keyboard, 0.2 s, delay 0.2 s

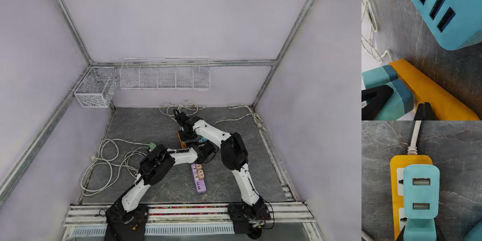R 34 818 522, -8 96 28, 96 0 28, 26. L 54 842 480, -24 59 77, 16 81 -57, 0. Camera 884, 0 77 63, 100 0 0

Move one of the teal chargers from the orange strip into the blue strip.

R> r2 x26
